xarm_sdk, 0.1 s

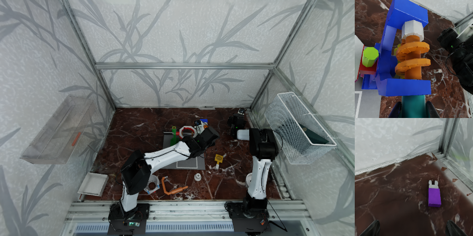R 572 -391 53, 81 -40 -42, -45 -89 -1, 72. L 328 -111 193, 68 -38 -63, -2 -86 50, 23. Camera -111 61 894, 64 -1 -77, -1 -100 0
right.set_servo_cartesian([572.3, -391.4, 52.6, -178.4, -65.2, -28.0])
right.set_gripper_position(654)
left.set_servo_cartesian([328.2, -110.6, 193.3, 141.2, -36.6, 24.3])
left.set_gripper_position(213)

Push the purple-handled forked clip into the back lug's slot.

right.set_servo_cartesian([564.0, -414.7, 43.2, -180.8, -68.9, -30.2])
left.set_servo_cartesian([333.3, -110.8, 190.2, 141.6, -38.1, 24.2])
left.set_gripper_position(0)
